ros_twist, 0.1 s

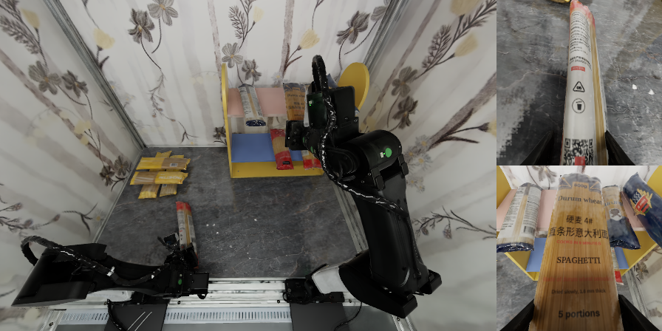R 330 -218 484, 87 -2 -49, -1 -100 3, 70. L 142 183 32, 78 15 -61, 31 -94 16, 48. Camera -58 -61 800, 64 -1 -77, -1 -100 1

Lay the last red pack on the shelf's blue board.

right_twist: {linear: {x: 0.254, y: 0.003, z: -0.062}, angular: {x: -0.03, y: -0.06, z: -0.06}}
right_gripper: {position: 0.030}
left_twist: {linear: {x: -0.002, y: 0.000, z: 0.018}, angular: {x: 0.00, y: 0.00, z: 0.00}}
left_gripper: {position: 0.004}
